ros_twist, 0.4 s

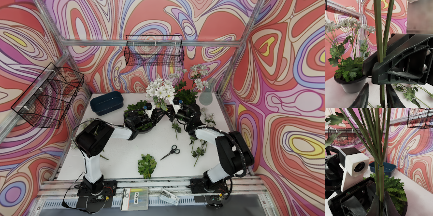R 357 -53 258, 44 90 4, 90 -44 0, 4. L 362 -60 214, 37 -92 15, -93 -37 2, 28. Camera -145 -34 857, 64 -2 -77, -2 -100 1

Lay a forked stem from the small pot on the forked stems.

right_twist: {linear: {x: -0.001, y: 0.001, z: 0.001}, angular: {x: 0.00, y: 0.00, z: 0.00}}
right_gripper: {position: 0.003}
left_twist: {linear: {x: -0.004, y: 0.013, z: -0.003}, angular: {x: 0.00, y: 0.00, z: 0.00}}
left_gripper: {position: 0.028}
